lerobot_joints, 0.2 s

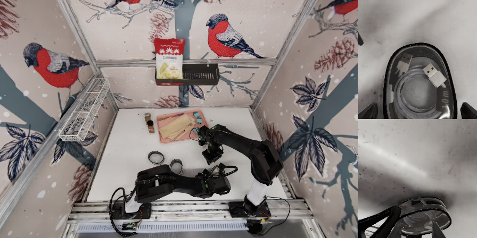R joints 34 103 77 -73 -4 5, 229 -132 82, -19 -3 -98, 48 -88 -6, 30. L joints -80 116 69 -8 -28 -33, 153 -150 36, 54 -41 -73, -62 -78 -2, 92. Camera -122 56 887, 65 0 -76, -1 -100 -1
{"right_j1.pos": 34.0, "right_j2.pos": 103.4, "right_j3.pos": 76.8, "right_j4.pos": -73.1, "right_j5.pos": -3.9, "right_j6.pos": 5.0, "right_grip.pos": 32, "left_j1.pos": -80.2, "left_j2.pos": 116.4, "left_j3.pos": 69.4, "left_j4.pos": -8.4, "left_j5.pos": -28.0, "left_j6.pos": -32.8, "left_grip.pos": 100}

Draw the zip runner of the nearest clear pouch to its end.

{"right_j1.pos": 33.1, "right_j2.pos": 100.8, "right_j3.pos": 76.8, "right_j4.pos": -72.0, "right_j5.pos": 0.3, "right_j6.pos": 6.2, "right_grip.pos": 33, "left_j1.pos": -82.3, "left_j2.pos": 108.8, "left_j3.pos": 70.6, "left_j4.pos": -16.5, "left_j5.pos": -29.6, "left_j6.pos": -35.0, "left_grip.pos": 100}
